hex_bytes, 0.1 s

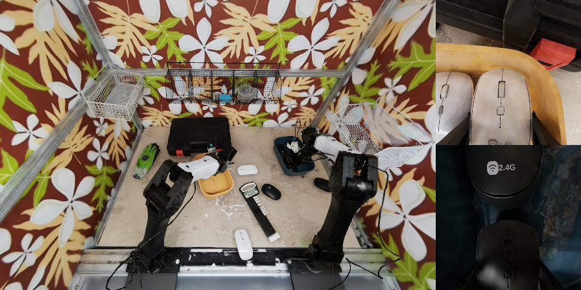R 400 756 473, -15 98 12, 98 13 13, 60. L -14 750 468, -14 81 56, 94 -6 32, 60. Camera 795, 0 78 63, 100 0 0

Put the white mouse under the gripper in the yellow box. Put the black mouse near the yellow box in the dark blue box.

8038047FF8008008006F07FD80A7FC7F98028066BC
